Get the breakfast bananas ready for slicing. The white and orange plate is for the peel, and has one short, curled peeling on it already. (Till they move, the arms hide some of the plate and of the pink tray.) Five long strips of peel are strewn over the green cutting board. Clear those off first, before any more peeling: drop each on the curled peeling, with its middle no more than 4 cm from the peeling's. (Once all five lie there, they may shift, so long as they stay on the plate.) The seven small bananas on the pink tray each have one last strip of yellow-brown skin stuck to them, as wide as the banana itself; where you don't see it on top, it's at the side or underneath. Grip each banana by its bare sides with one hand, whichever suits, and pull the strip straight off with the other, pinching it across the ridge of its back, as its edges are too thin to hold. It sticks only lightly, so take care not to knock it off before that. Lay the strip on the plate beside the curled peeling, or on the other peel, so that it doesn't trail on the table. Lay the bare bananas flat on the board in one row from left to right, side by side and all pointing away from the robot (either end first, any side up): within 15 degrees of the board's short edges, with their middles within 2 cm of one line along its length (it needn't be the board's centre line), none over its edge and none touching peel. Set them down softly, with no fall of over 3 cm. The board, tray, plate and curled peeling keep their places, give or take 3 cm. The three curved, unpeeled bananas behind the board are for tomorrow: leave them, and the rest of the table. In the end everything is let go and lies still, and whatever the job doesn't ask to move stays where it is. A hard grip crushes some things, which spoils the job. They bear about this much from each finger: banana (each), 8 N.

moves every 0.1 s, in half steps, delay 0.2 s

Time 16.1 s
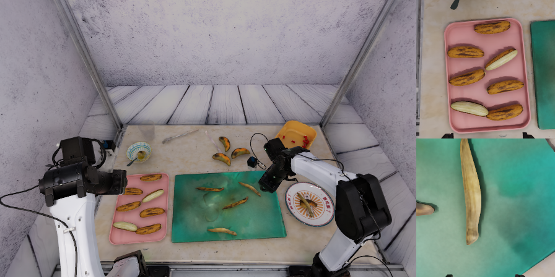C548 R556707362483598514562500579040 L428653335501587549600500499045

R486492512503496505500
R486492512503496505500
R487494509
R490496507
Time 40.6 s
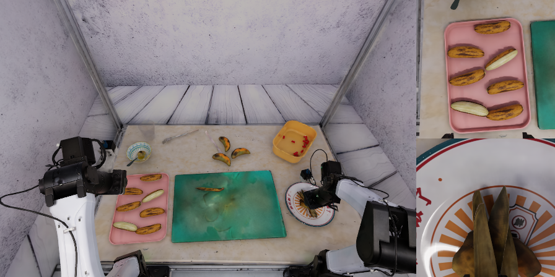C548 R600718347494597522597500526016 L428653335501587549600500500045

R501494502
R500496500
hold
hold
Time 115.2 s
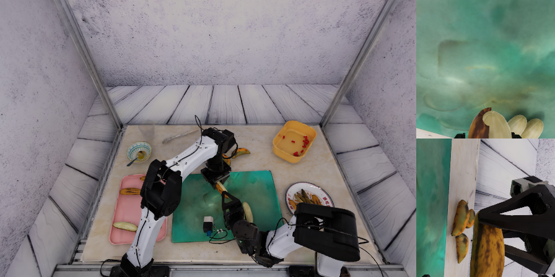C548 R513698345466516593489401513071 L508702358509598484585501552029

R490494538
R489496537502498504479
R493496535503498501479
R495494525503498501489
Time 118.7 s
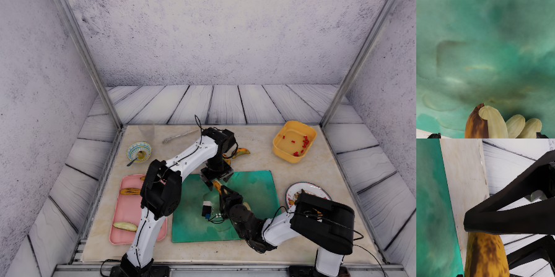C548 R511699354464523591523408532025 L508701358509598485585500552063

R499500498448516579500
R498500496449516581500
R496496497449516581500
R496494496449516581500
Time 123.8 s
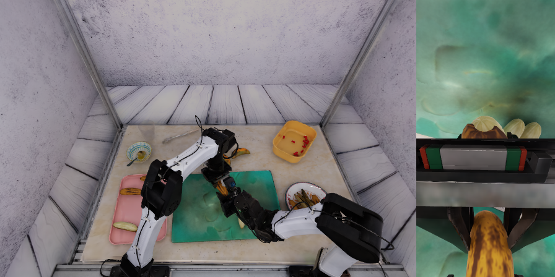C548 R511700353451539578584499554038 L508702359508599486585500552025

R502484504498504501500 L501498493
R502478499492502497500 L501498493
R503470496488502495500 L501498493
R500456496487502495500 L500498496
R501458493487500495500 L500498496
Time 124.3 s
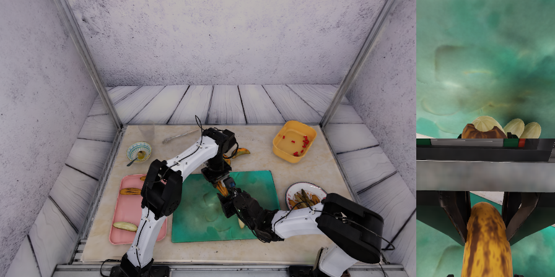C548 R512701352453544577585498553038 L508702359508599486585500552025

R505468491483500493500
R505482491488498493500
R500486491491498495500
R499488494
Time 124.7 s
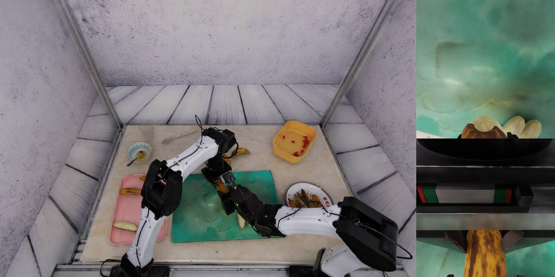C548 R512697352455550574585499552038 L508702359509598485585501552025

R496482496
R493474499501498506500
R490472503502498508500
R490472503504498507500
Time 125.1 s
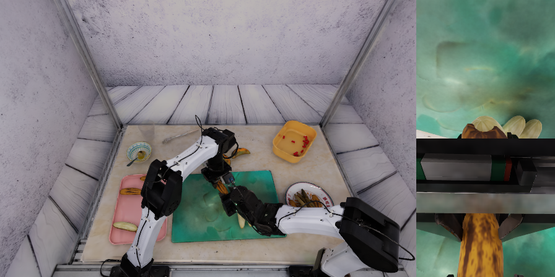C548 R513699351457554573585497552038 L508702359509598485585501552025

R492480502503498505500
R496490500502498504476
R500498500501500502476
R500500500500500500487
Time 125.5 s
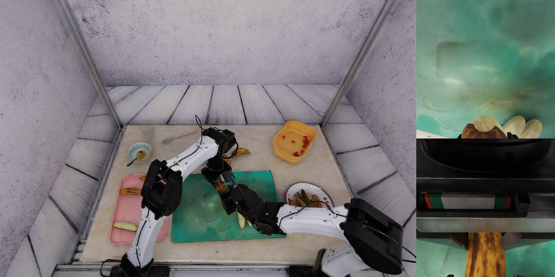C548 R512695351455552573585500553027 L508702359509598485585501552025

hold
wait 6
R500484500
R501468497
R513452478
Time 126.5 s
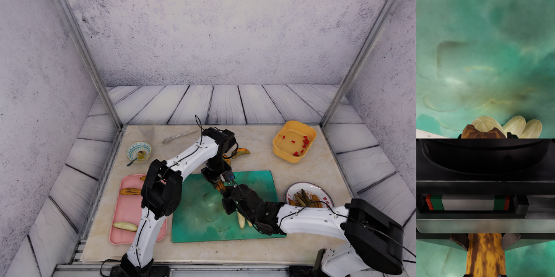C548 R512695351455552573585500553016 L508702358509598484585501552025

R526440458
R545438429 L494506505504500504500
R561458407 L489506510505500506500
R605502423496512491500 L496504504
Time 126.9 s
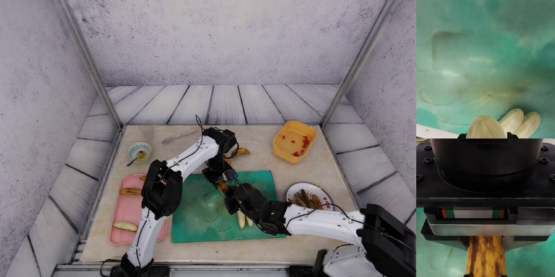C548 R514684346452548573584502554015 L509701358510598484585500552025

R635522449491518487500 L498504501
R665532492488526486500 L511510481503514501500
R679538518488532484500 L523516462505528502500
R681548527484530481500 L544524431515554504500
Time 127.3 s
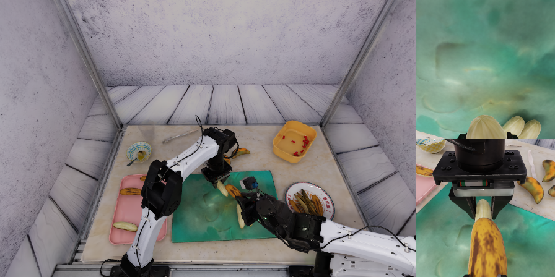C548 R531678336453546575586504551015 L508702359508599486586501552025

R668556519481520480500 L568520408524576504500
R658568509479512481500 L572518411529578499500
R647578503480506483500 L568516430530572494500
R631590495480498487500 L544522472524546490500
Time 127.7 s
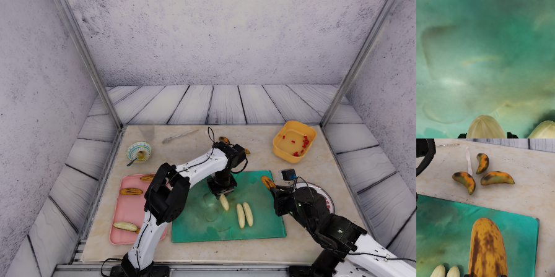C548 R563678344475548584596504527015 L514712344496599489597506523025

R617598493480492492500 L523528502518524491500
R606596492485486496500 L516524514513510489500
R597592497490482498500 L515520513509506491500
R593588503497480499500 L512520507507504492500
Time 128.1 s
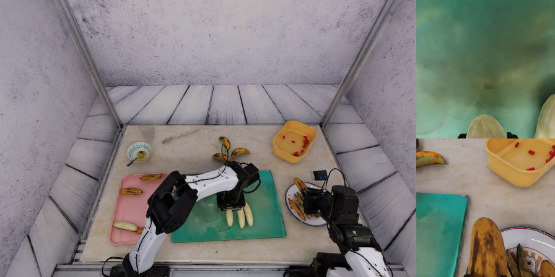C548 R593690345492557582600500509015 L518718339496600497600504505025

R592580510503480496500 L509524505504504496500
R566574512509480496500 L505518502
R541572511513480491500 L505510502
R510562506515482490500 L504506500
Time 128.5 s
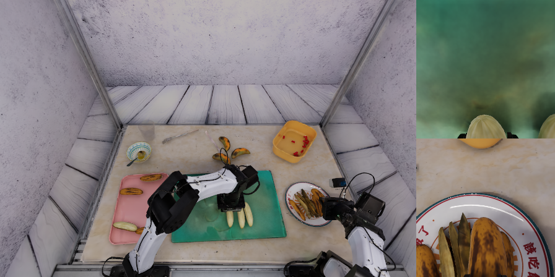C548 R613706344492565576600505506015 L519722341499600499600501504025

R498552505513486491500 L503504496
R496528504513490494500 L500504496
R496514504509492496500 L500504496
R494504501508494498500 L500504496
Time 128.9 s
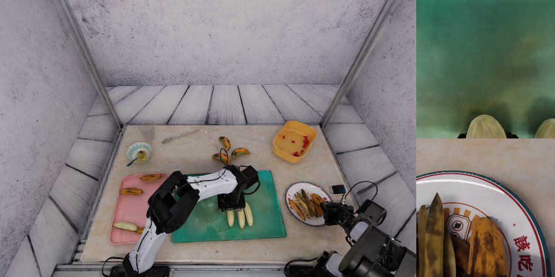C548 R614716345489562577599502512015 L520722341500600500600500504025

R487508497504494503500 L500504496
R485514492500494504500 L500502496
R482518491497496508500
R484516490496496506500
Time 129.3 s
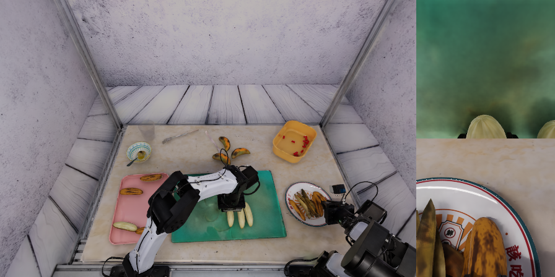C548 R616715346490559580599498514015 L520722341499600499600501503025

R488510495
R494504496
R496502497
R496502497
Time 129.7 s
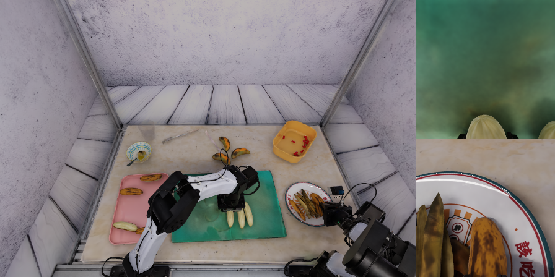C548 R614716345488560579599500515015 L520722341499600499600501503025

hold
hold
R499502498498502501515 L500500500500500500514
R499502498498502501515 L500500500499500498514
R500500500500502500509 L500500500499500498508
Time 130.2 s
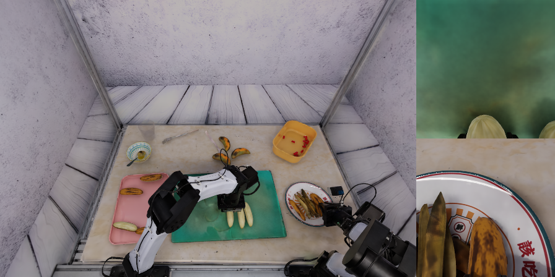C548 R614716345487560579599500515021 L519722341499600499600501503030

hold
L504498498
R504498500 L503496501
R505476502 L502474499
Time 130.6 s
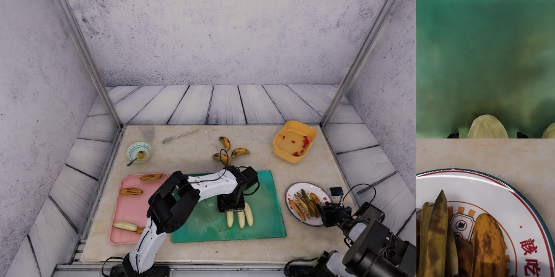C548 R613717345487560579599501515030 L519723341499600499600501503038

R503454501 L502452499
R471430510496502511500 L482416495500492500500
R442416518491504522500 L462382496501484497500
R392434525483506542500 L407394488503464496500
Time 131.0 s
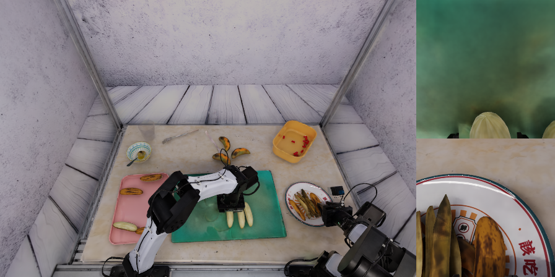C548 R613711345488558580599499515030 L519721340498600498600502503038

R364460523474512555500 L361418486503446496500
R352480517466520571500 L327456479500434500500
R358478519464528576500 L327478481500430500500
R366464522463536583528 L340484483502430499514
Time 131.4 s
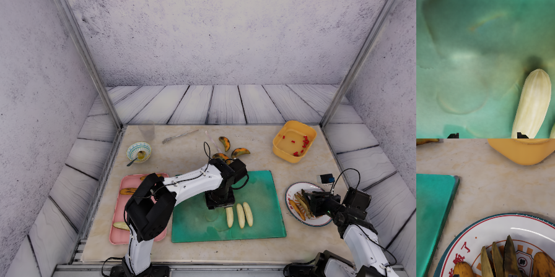C548 R589702349470560574595522522030 L500708338499600499597501522038

R367452524467540590528 L344482488505432497514
R368446523466542597514 L346482491507432496507
R369442520467540604500 L343484489507432496500
R368442518467540608500 L341486485506434499500
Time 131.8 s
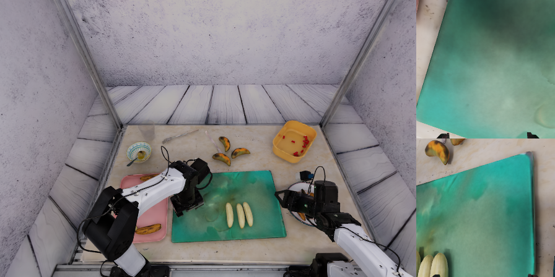C548 R563700348451559564579561505058 L472707334499600497583502555051

R365444516467538610500 L341488481504436500500
R369444516468536607500 L338488475501440502500
R378432520475536606500 L338490471498444501500
R407424528486536589500 L348490468496452502500
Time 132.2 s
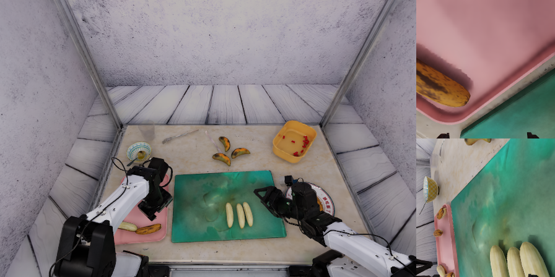C548 R540698344433546558542588479058 L445706333501600501554499584051

R431420532493532577500 L360492469498458501500
R466424535505526555500 L394492475498472501500
R486438531509520536500 L418490483499480503500
R498452523511514522500 L454490496499494503500
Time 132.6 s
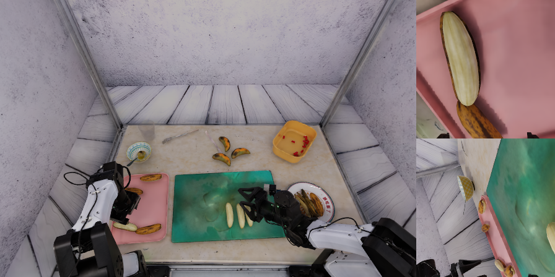C548 R526695345427530561507593464058 L420706328501600500525499597051

R499466516509510513500 L477488503
R499476512508506507500 L488488504
R498482510507506505500 L490488503
R499486507505504502500 L490488503
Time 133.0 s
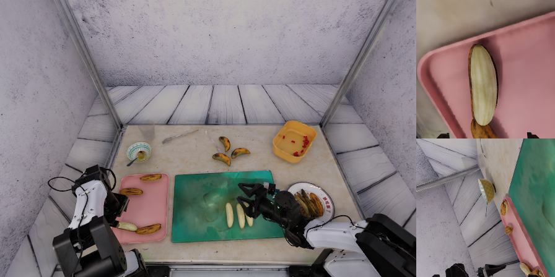C548 R526690347427522565498594466058 L416706328502600500523500597051

R498492505 L490488503
R500496504 L492490502
R499496503 L495494498
R498496501 L496498497
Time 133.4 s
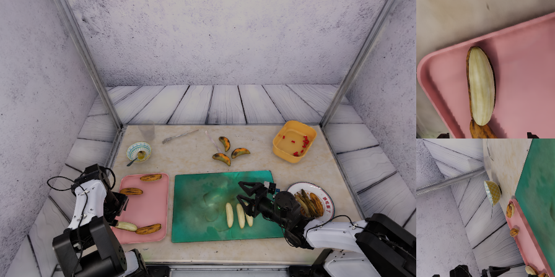C548 R526689348429520567496594467058 L415704329500600501523499597051

R498496501
hold
R498498501
hold
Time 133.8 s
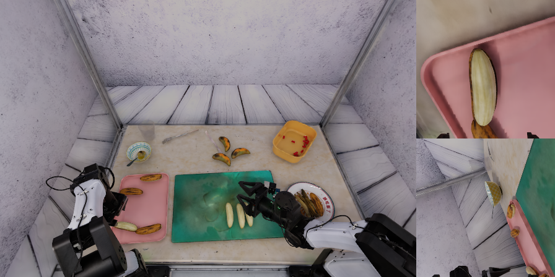C548 R526689348429520567496595468058 L414704328500600500523500597051

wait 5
L495514503
L489528505
L483542511
L483552511
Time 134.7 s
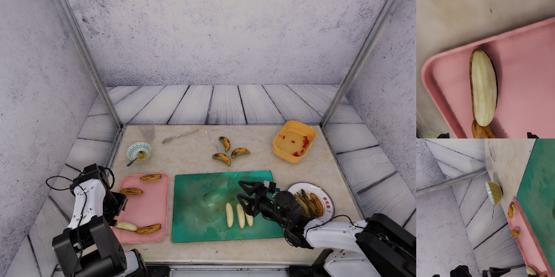C548 R526689348429520567497595468058 L414705328500600499522501597051

L487554509
L490550507
L492546506
L496546504
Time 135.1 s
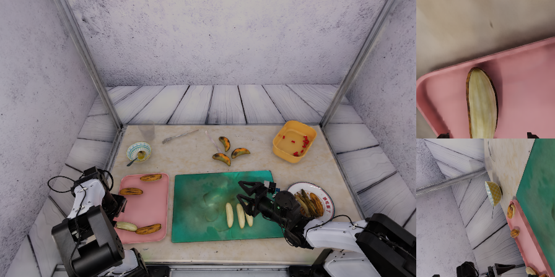C548 R526689348429520567497595468058 L412712329501600498522501597051

L496546502
L499544498
L497542495
L497540490
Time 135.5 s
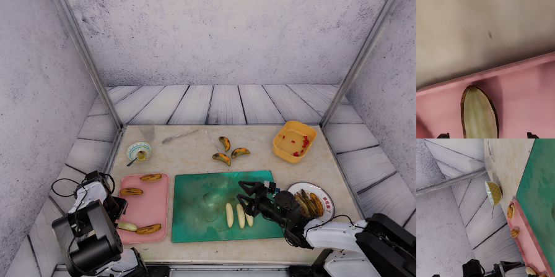C548 R526689348429520567497595468058 L411718329501600499523501597051

L496530493
L498520496
L500512500
L502510499
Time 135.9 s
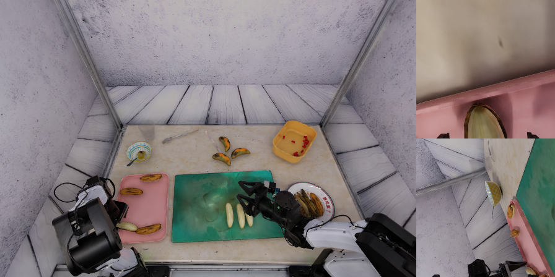C548 R526689348429520567497595468058 L410722328500600499522500597051

L504510496
L504508494
L503504496
hold
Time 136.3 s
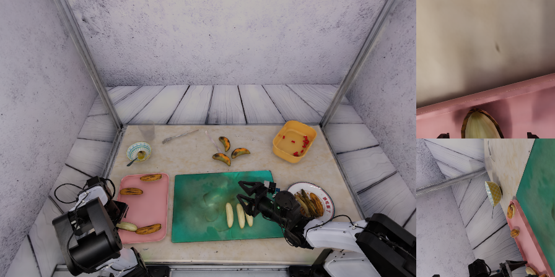C548 R526689348429520567497595468058 L410723328500600500523500597051

L500500500500500500470
L500500500500500500470
L500500500500500500485
hold
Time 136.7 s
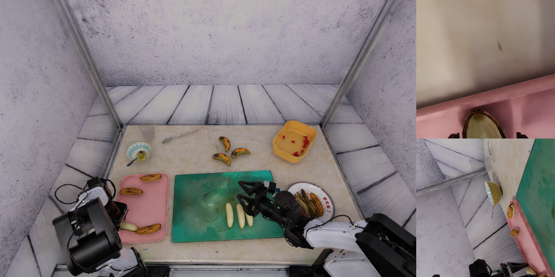C548 R526689348429520567497595468058 L410723328500600500523500597024

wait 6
L502478499
L502454499
L511410504503500496500
L519368511508502494500
L571380532522510478500
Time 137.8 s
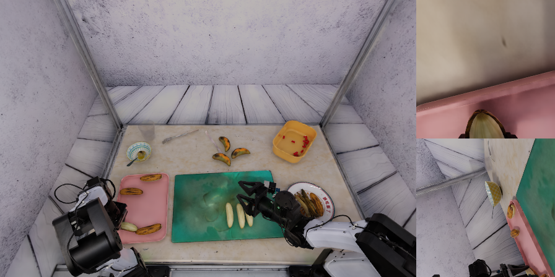C548 R526689348429520567497595468058 L411719328501600499523501597023

L626414538531518460500
L675454543535526445500
L689468552540524438500
L689472561544522436500
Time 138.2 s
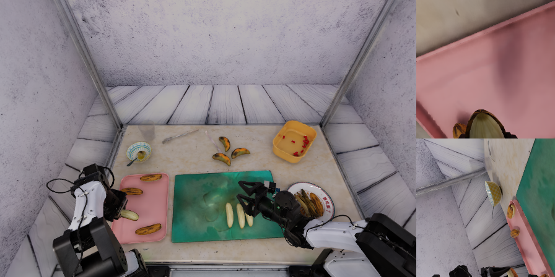C548 R526689348429520567497595468058 L422704334510599513532484593023

L682466575550520435500
L679460587557518434500
L679454592560518432500
L679446596562520431500
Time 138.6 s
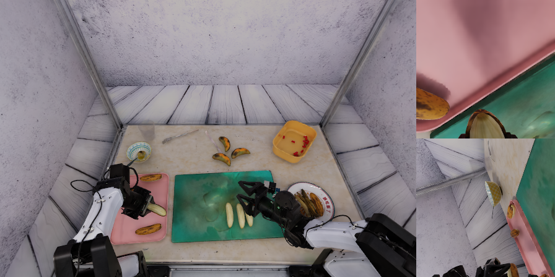C548 R526689348429520567497595468058 L450704340540588525538459583023

L680436603564520430500
L680426607565522428500
L682422606566522427500
L675414601567522429500
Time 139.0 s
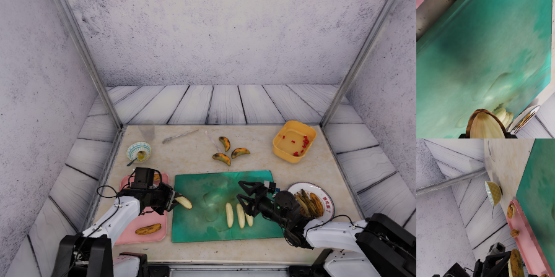C548 R526689348429520567497595468058 L476705349565567535532434567023

L671404596571524427500
L647400581566522434500
L626398565560520441500
L588392548553514454500
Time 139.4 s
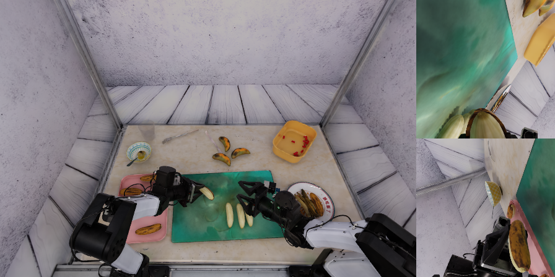C548 R526689348429520567497595468058 L497707360581544539520417553023

L551386535545510464500
L529400522536508473500
L521426512524508481500
L519440506519508484500
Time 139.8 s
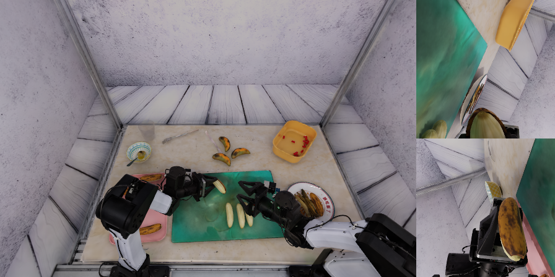C548 R526689348429520567497595468058 L506701365587527541510409540023

L519446506517508485500
L516452505516506488500
L511464504512504492500
L504480500507502496500
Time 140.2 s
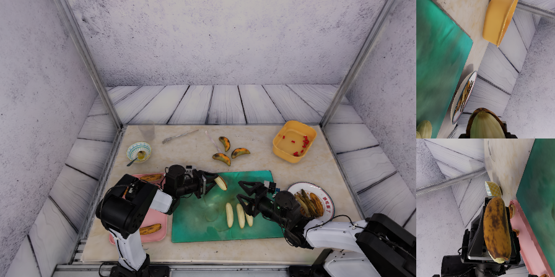C548 R526689348429520567497595468058 L508696366589521541506407535023

L502490499
L500494500
hold
hold
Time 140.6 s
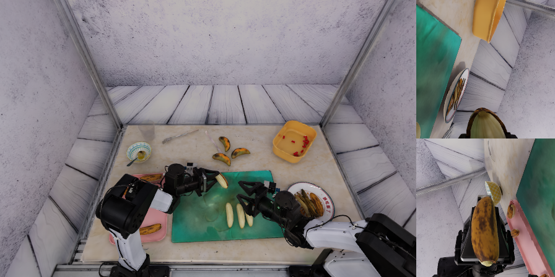C548 R526689348429520567497595468058 L508694366590518540505406533023

hold
hold
hold
hold
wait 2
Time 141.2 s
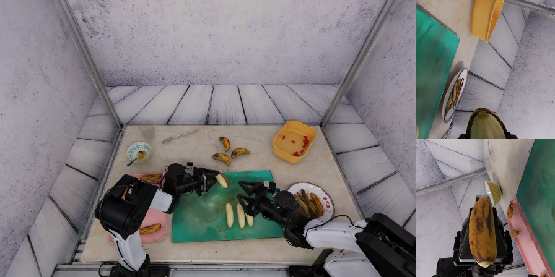C548 R526689348429520567497595468058 L508693366590518540504405532023

hold
R490496516504498503500
R480494532504498504500
R466496544504498504500
R460490546507498505500
R460492540507500505500
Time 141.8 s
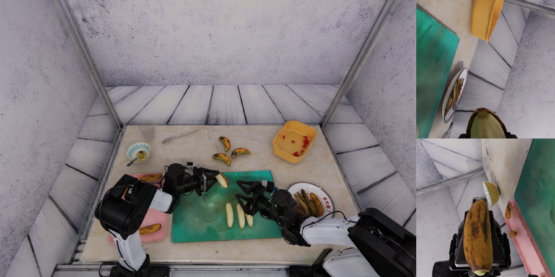C548 R522691352428521566498594467058 L508693366590518540504405532023

R462496532507500505500
R468500525506500504500
R469502518504500504500
R478496511
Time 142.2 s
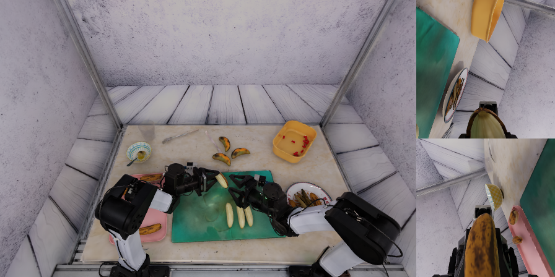C548 R517692357428520566497595468058 L508693366590518540505405532023

R489494505
R497492504
R499494503
R499496503
